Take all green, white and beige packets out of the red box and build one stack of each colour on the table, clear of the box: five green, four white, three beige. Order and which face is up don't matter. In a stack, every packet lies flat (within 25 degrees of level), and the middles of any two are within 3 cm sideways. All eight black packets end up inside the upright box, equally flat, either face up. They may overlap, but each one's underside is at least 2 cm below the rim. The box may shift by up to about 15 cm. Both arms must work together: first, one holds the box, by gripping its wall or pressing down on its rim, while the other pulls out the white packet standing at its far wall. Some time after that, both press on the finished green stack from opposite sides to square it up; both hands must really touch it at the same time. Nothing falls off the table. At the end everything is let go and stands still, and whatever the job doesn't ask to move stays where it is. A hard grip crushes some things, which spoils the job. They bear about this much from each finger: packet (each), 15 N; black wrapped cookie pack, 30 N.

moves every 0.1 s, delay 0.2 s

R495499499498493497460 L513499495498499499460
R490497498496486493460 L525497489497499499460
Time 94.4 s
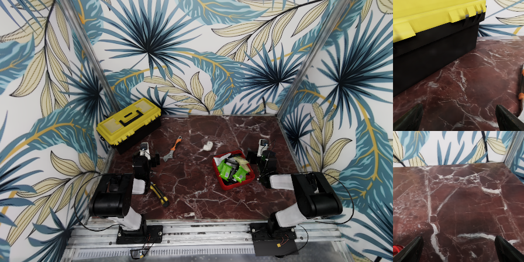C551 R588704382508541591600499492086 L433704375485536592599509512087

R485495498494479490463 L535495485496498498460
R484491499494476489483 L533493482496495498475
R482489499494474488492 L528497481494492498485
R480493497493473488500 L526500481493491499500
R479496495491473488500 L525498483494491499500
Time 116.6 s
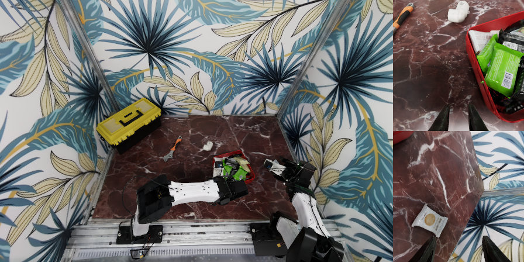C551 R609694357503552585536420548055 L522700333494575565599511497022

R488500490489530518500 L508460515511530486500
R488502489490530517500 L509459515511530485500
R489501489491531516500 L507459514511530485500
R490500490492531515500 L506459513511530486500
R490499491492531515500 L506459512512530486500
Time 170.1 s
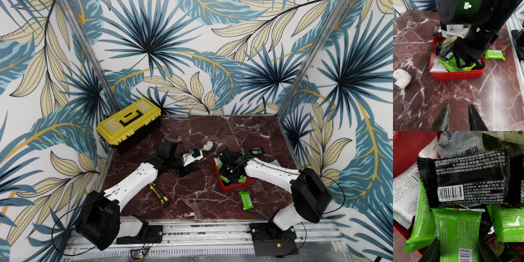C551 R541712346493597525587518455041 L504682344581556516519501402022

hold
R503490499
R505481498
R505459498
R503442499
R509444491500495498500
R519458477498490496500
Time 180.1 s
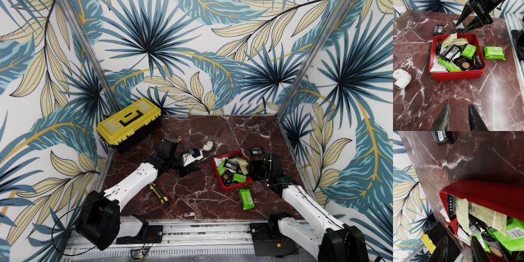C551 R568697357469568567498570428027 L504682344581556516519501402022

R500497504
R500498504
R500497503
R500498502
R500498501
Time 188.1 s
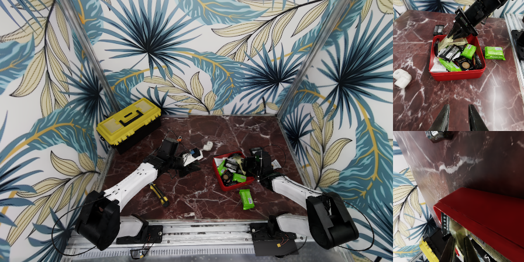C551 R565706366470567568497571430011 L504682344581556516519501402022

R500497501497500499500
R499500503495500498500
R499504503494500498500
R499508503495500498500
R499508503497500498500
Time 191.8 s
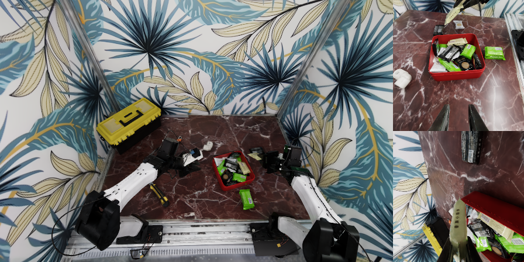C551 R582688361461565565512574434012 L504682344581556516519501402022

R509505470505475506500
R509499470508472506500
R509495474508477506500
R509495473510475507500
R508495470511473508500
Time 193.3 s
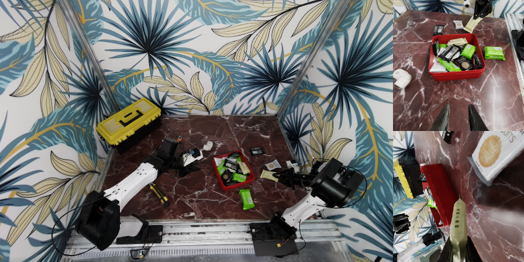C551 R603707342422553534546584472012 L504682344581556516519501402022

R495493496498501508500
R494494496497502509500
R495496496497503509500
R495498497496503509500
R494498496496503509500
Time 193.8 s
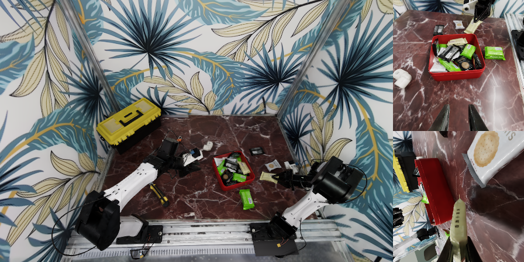C551 R603710342421553531548585477012 L504682344581556516519501402022

R494495496496503509500
R493492496496503509500
R493490496496504509500
R493490495496504509500
R493489495496504509500
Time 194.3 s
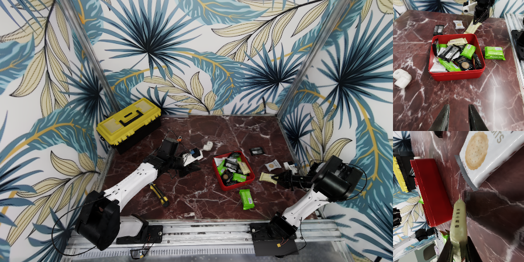C551 R604713342421553531548585478012 L504682344581556516519501402022

R493489495496504509500
R493489496496503509500
R492489496496503509500
R493490497497502508500
R495492498497502506500
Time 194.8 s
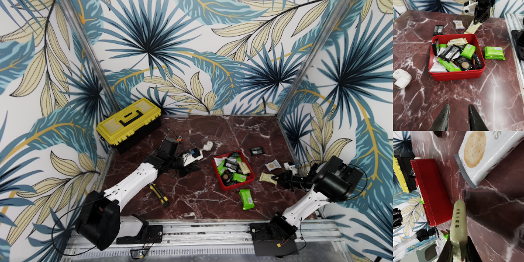C551 R603712341420552531546586476012 L504682344581556516519501402022

R497495499498501504500
R498498499
hold
hold
hold
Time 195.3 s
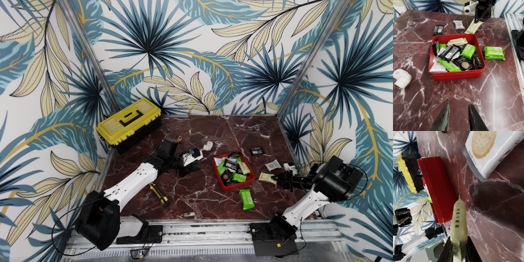C551 R602710341418547531540588473012 L504682344581556516519501402022

hold
R504503498
R508505496501499498500
R508508496
R506509497
R503510499500498497500
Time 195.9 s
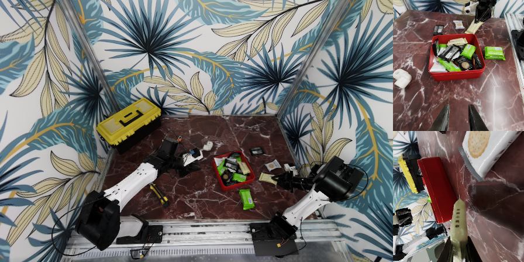C551 R602711340417546532539588473012 L504682344581556516519501402022

R503511499500498497500
R503510499500498496500
R503508499501498496500
R503506499501498496516
R503506499500498496516
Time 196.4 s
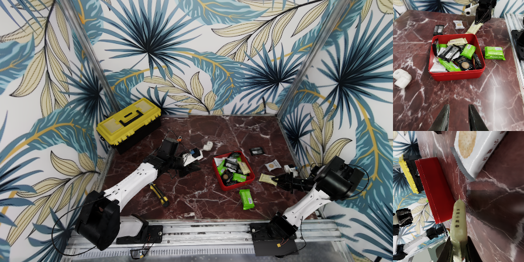C551 R603712340417545532537588472012 L504682344581556516519501402022

R503506499500498496508
R503506499500498496500
R502505499500498497500
R502504499
R510501496
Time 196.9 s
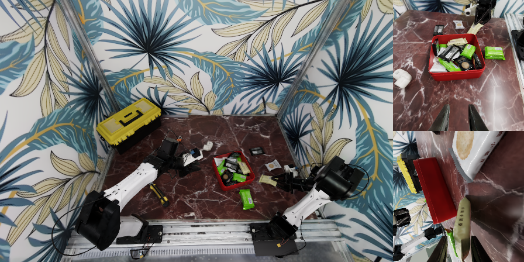C551 R603713340418547532539588473027 L504682344581556516519501402022

R518499492
R520488493502497497532
R515476494503493496532
R503465498505487493517
R497459503507483489500
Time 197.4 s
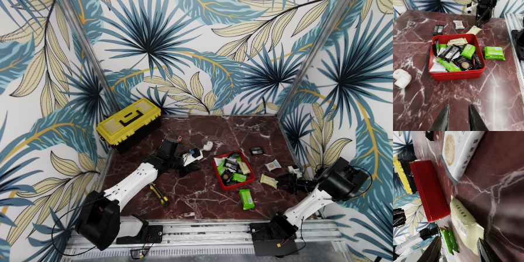C551 R609714339419550532543587474050 L504682344581556516519501402022

R495459509511480484500
R491461512513479482500
R483468510512479484500
R477474507509480486500
R471480507508480487500
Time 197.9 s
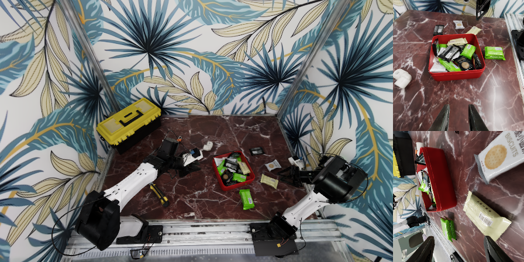C551 R608703341422559520559580494059 L504682344581556516519501402022

R469483509509481486500
R467486511510481485500
R468490513511482484500
R468493513511483484500
R468495513511484484500
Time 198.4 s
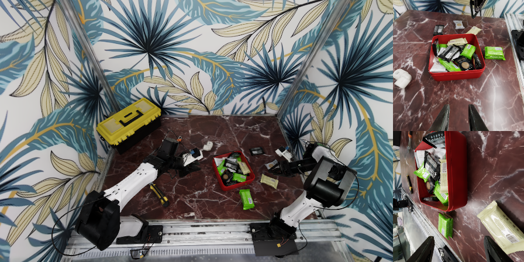C551 R596697344429570506570568522059 L504682344581556516519501402022

R469495514511484484500
R469494515512485484500
R470494516512485484500
R471493518513485484500
R471493519514485484500
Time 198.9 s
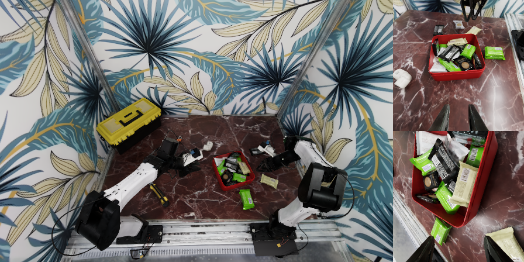C551 R582697347443582498571551548059 L504682344581556516519501402022

R471491522515485484500
R472492523516484484500
R473494524517484484500
R476498523516486485500
R479502522514488487500
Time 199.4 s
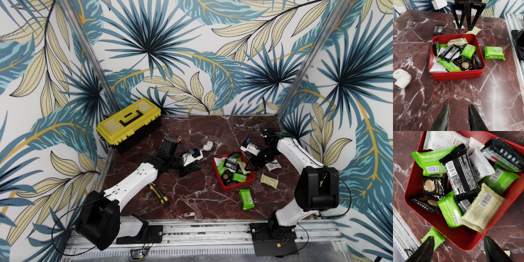C551 R569697350460592495563531572059 L504682344581556516519501402022

R483504521512490489500
R487504520511492492500
R489503518510494494500
R490501517509495495500
R490501515508495496500
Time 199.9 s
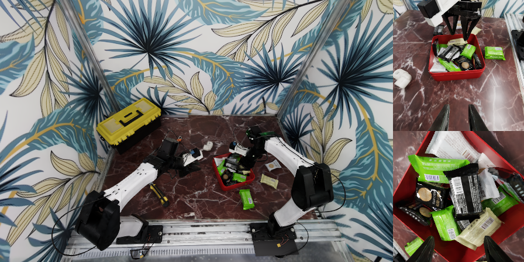C551 R562701354475597500552514584059 L504682344581556516519501402022

R489501514508494496500
R489499514508494497500
R488499514508494497500
R490498513507496499500
R492496512507497500500
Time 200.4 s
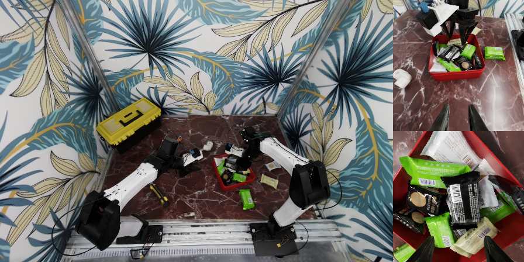C551 R560703355481598502547507588059 L504682344581556516519501402022

R494494512506498501500
R494493510506498501500
R494494509505499501500
R494494509505499501500
R494494508504499501500
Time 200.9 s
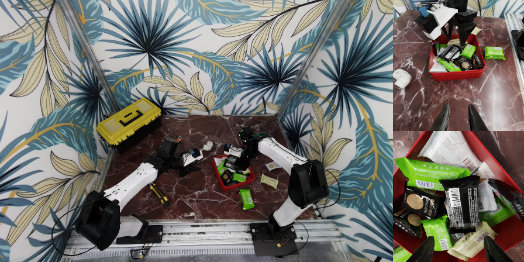C551 R559704356482598504545505589059 L504682344581556516519501402022

R495494506503499501500
R497496504
hold
hold
hold
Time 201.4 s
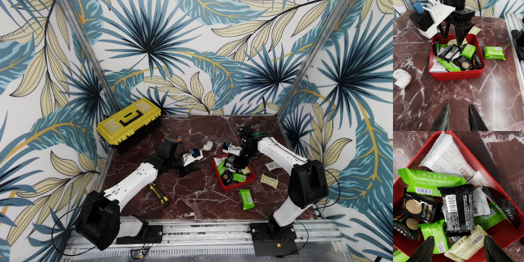C551 R557702359481598507544502590059 L504682344581556516519501402022

R500503499
R500506499500501499500
R500508499
R500511498
R501514496498502498500
R501515495497503498500
R501516495497503498500
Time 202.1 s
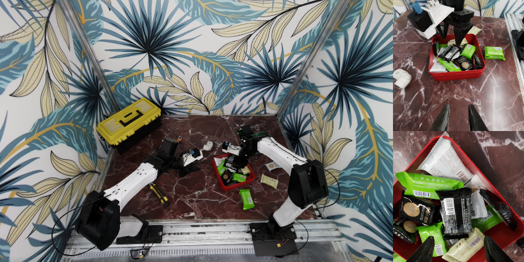C551 R557703360481598509544500590059 L504682344581556516519501402022

R502517495497503498500
R502516494497503498500
R502516494497503498500
R502516495498502499500
R502516495498502499500
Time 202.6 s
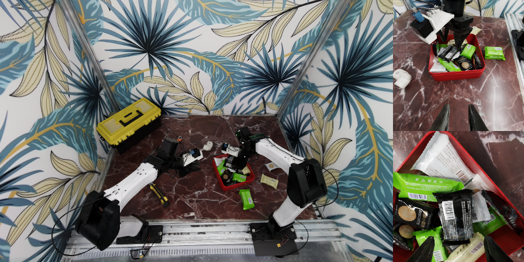C551 R556706360483598509545499589059 L504682344581556516519501402022

R503516495497502499500
R502516495497502499500
R502516495497502499500
R503516494497502499500
R502516494
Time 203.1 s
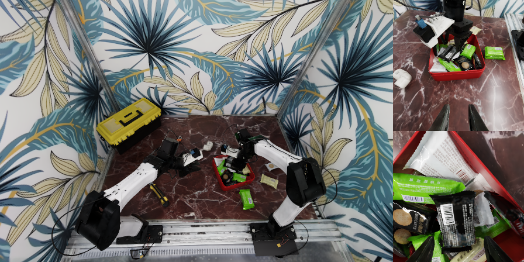C551 R556709360483598509545499589059 L504682344581556516519501402022

R502514495
R502512495
R502511495
R503510494
R503510493497501499500
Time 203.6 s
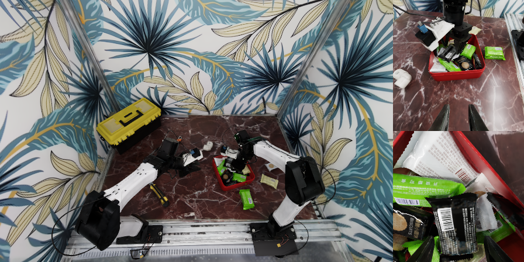C551 R556711360483598509545499589059 L504682344581556516519501402022

R503509493497501499495
R503509493497501499495
R503509492497501499495
R503507494497501499495
R502504497498501499495
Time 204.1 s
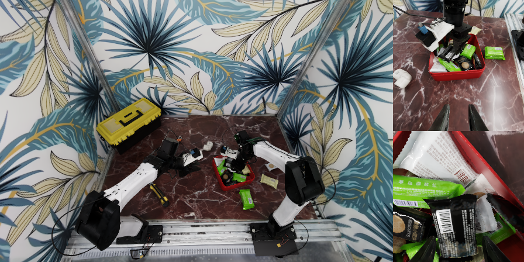C551 R556712359483598509545499589054 L504682344581556516519501402022

R501501499500501500495
R500500499500501500495
R500500499500501500495
R500499500500500500495
R500498500500500500495
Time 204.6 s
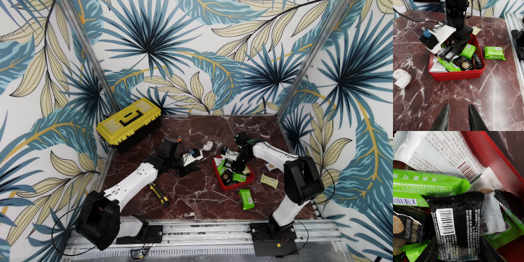C551 R557714358484599507546501589046 L504682344581556516519501402022

R500498500501500500495
R500498500501500500495
hold
R500499500500500500508
hold
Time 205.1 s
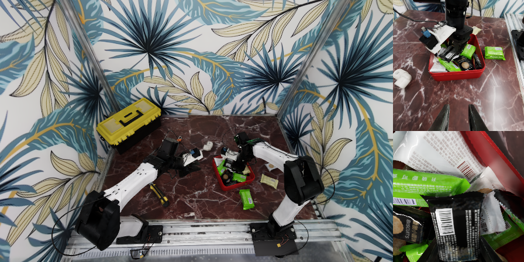C551 R557714358485599507547501588043 L504682344581556516519501402022

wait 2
R500489500
R500480500
R500458501501499500500
R499438502
R512439509502491501500
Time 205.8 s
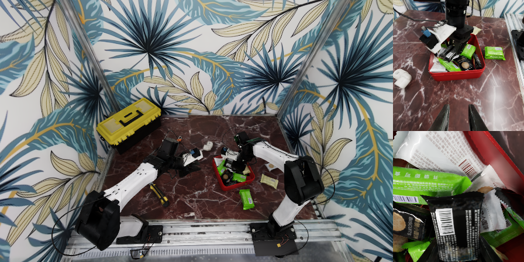C551 R557712358485599506547502588043 L504682344581556516519501402022

R527451513500484500500
R538479513496482498500
R543499513494482498500
R538512512493481499500
R535513515494481500500
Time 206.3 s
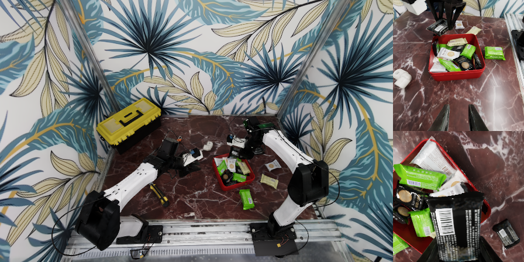C551 R564692366484598512538495592043 L504682344581556516519501402022

R534508519497481501500
R533506521499482502500
R534507521498482502500
R534509520498482502500
R534510520497482502500
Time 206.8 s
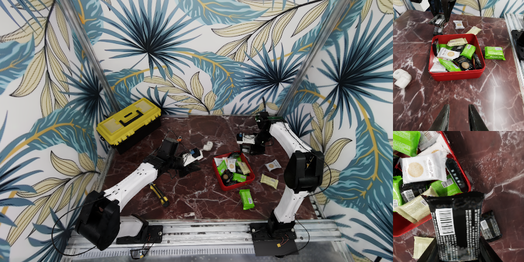C551 R580696375486599505521498598043 L504682344581556516519501402022

R534511518497482502500
R534511518497482503500
R534512516496482503500
R527521511496482503500
R519528505496483503500
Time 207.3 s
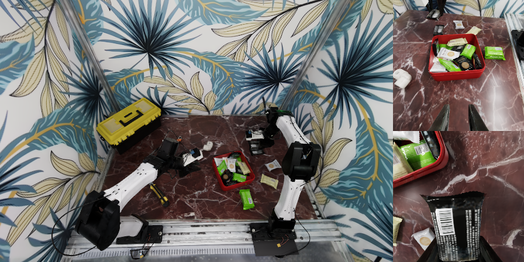C551 R595699387487599504503497600043 L504682344581556516519501402022

R512530499495485503500
R509527501496487502500
R509523503498490502500
R508519503499493502500
R507516503500496501500
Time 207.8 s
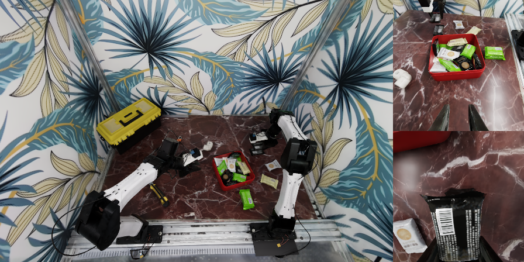C551 R601708390486599498486500599043 L504682344581556516519501402022

R506516501499497501500
R505519499498498502500
R505521497497499502500
R504522496497499502500
R504521496497499502500
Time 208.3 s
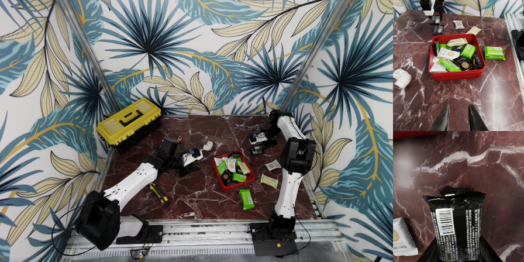C551 R602711392486599499481498598043 L504682344581556516519501402022

R504517496497499502500
R504513497497500502500
R504512497497500502500
R504512496496500502500
R504512496496500502500
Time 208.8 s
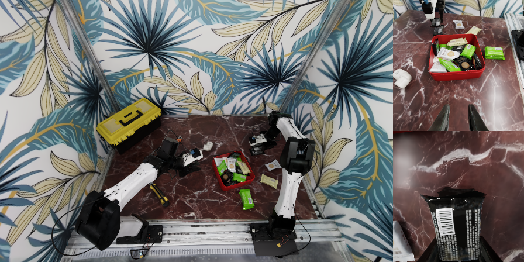C551 R602713392486599500480498598043 L504682344581556516519501402022

R503510496497500502500
R501504497
R499498499
R498498499
R498498499
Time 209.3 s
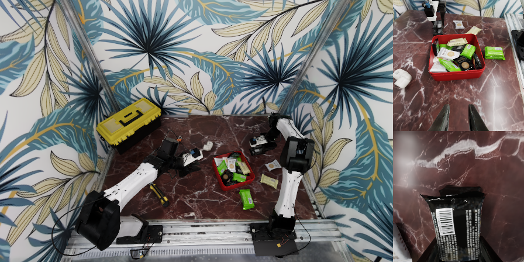C551 R603717391485599497481500598043 L504682344581556516519501402022

R499498499
R499498499
R499498499
R500498499
R500498499
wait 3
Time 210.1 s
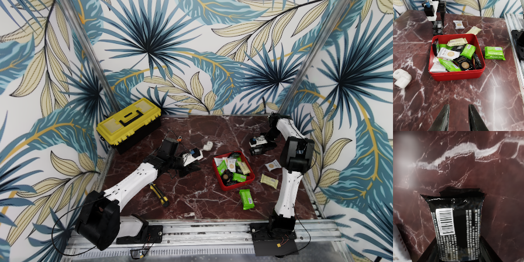C551 R603717391484599496480500598043 L504682344581556516519501402022

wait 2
R500501501
R500503502501500499500
R501506502
R501508502
R501508503
R501506503
R501505503502500498514
R501505503502500498512
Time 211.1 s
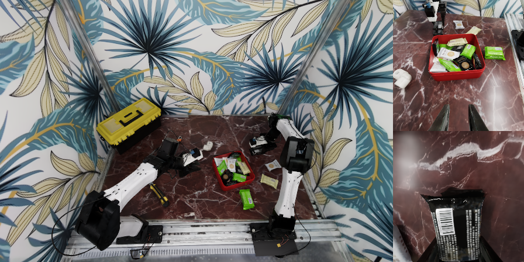C551 R603717390484599496480501598043 L504682344581556516519501402022

R501505503501500498506
R501502504
R502502504
R502501503
R502488501501502499500
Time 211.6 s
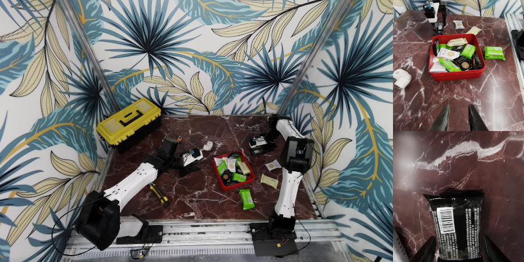C551 R603718390484599496480500598055 L504682344581556516519501402022

R501475500500504499500
R499466500500512500500
R497459499501519500500
R493461493500525501500
R489462491500528501500
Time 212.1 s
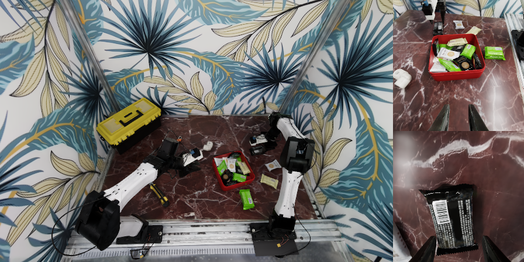C551 R604714392486599499486499599055 L504682344581556516519501402022

R484467489500529502500
R478475486499530503500
R472482485499530503500
R469485488500530503500
R468487491502530502500
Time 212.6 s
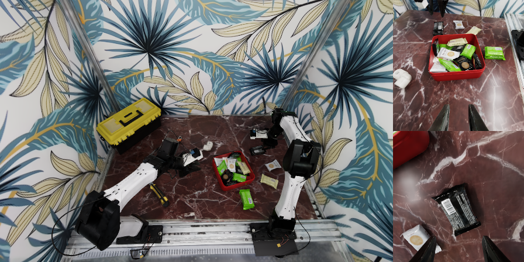C551 R600704388487599504519499598055 L504682344581556516519501402022

R468488492503531502500
R468490492504531501500
R469490493504532501500
R469490494505532500500
R470490495505533500500
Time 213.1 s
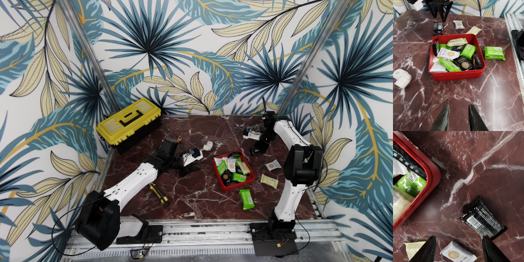C551 R587702380488599506550501586055 L504682344581556516519501402022

R470491494505533500500
R471491494505533501500
R471491493505533501500
R471491494505533501500
R471490494505533501500
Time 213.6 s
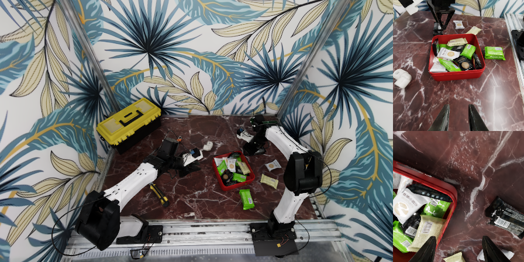C551 R574700374492599511577499564055 L504682344581556516519501402022

R471491493505533501500
R472491492505534501500
R475492493505532501500
R483492497505526501500
R487495498505524501500
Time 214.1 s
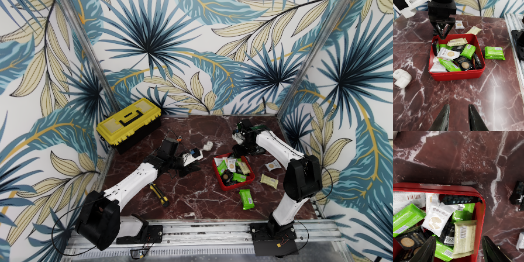C551 R561699368497599514594498533055 L504682344581556516519501402022

R489497499504523500500
R488498498504521500500
R490500500505519500500
R495503502504516500500
R498506504504515500500
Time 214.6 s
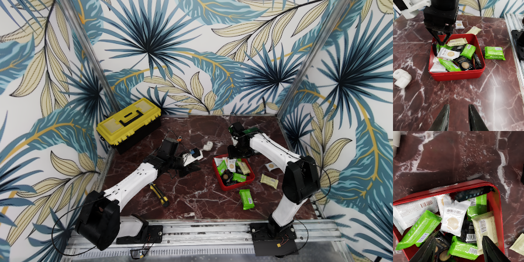C551 R555699365501599515600498507055 L504682344581556516519501402022

R498506505504513500500
R497507505504512500500
R496508504503510500500
R497506505503507499500
R498504505503504499500
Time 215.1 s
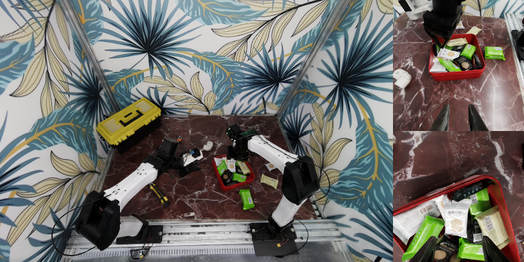C551 R554702364503599516600498491055 L504682344581556516519501402022

R498504505502502499500
R498504504
R498504504
R499503504
R499503503
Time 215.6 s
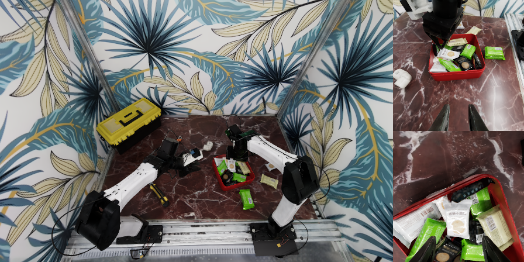C551 R553702365504599517599499487055 L504682344581556516519501402022

R499502502
R500501501
R500501501
hold
hold
